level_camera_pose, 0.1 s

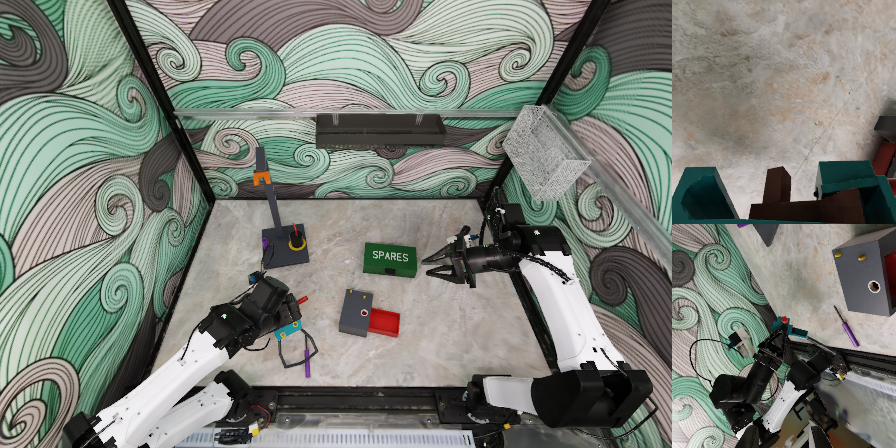R 213 584 359, -84 53 15, 40 78 -48, 27. L -146 742 319, 16 84 51, 89 -35 29, 84. Camera 879, 0 77 64, 100 0 0
R553646340416553515540578452027 L463686330516584551589465529084

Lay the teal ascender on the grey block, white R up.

R552642344413546518538585464028 L471677334527571565592462503073
